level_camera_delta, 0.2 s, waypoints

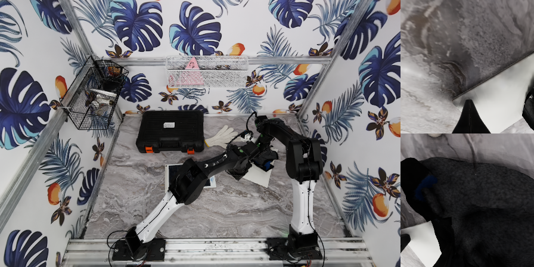R 272 864 547, -20 98 -4, 77 19 61, 33. L 201 879 456, 24 96 17, 76 -29 59, 0. Camera 897, -1 77 63, 100 1 0

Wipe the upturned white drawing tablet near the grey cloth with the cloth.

R521517486493500491467 L486524489495500508500
